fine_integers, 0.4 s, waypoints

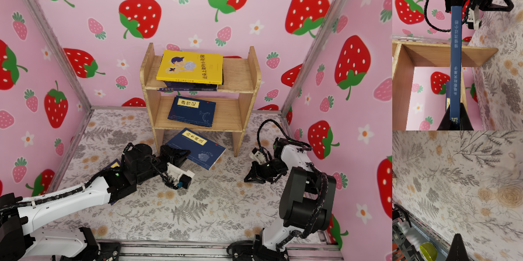R 257 -278 101, 0 59 -81, -2 -81 -59, 0. L 268 -32 273, 57 -79 -23, -23 12 -97, 8. Camera -120 -62 872, 64 0 -77, 1 -100 1
25710,-27772,10099,-25122,256,32,0,26810,-3198,27281,-8226,20893,-17165,817

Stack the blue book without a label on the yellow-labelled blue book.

25733,-27759,10098,-25110,273,25,0,33130,-88,32231,-11108,19965,-14872,0
